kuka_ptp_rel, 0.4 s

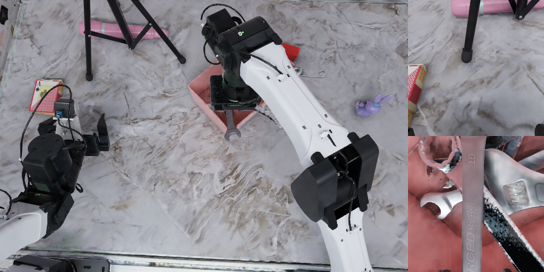R joints 31 141 134 -86 -4 26, 389 -54 79, -7 4 -100, 8 -100 -5, 36. L joints -8 82 16 38 -12 2, 350 292 69, 88 10 -46, 4 -99 -13, 93. Camera 138 -12 732, 26 2 -96, 5 -100 -1

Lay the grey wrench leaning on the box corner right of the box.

R: GRIP(37.0)
